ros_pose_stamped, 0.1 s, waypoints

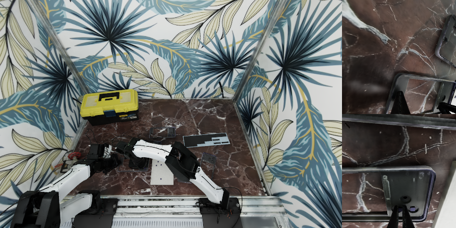R 190 102 19, -1 -2 -100, -3 -100 2, 6. L 219 234 18, 39 -36 -85, 30 -82 48, 0. Camera -110 -61 878, 62 -1 -78, -1 -100 0
right_pose: {position: {x: 0.1902, y: 0.1017, z: 0.0190}, orientation: {x: 1.000, y: -0.016, z: -0.006, w: 0.009}}
right_gripper: {position: 0.0055}
left_pose: {position: {x: 0.2188, y: 0.2343, z: 0.0185}, orientation: {x: 0.942, y: 0.195, z: 0.160, w: 0.223}}
left_gripper: {position: 0.0000}

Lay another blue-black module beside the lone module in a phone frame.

right_pose: {position: {x: 0.1900, y: 0.1058, z: 0.0230}, orientation: {x: 1.000, y: -0.005, z: -0.003, w: 0.005}}
right_gripper: {position: 0.0032}
left_pose: {position: {x: 0.2123, y: 0.2370, z: 0.0136}, orientation: {x: 0.946, y: 0.198, z: 0.149, w: 0.210}}
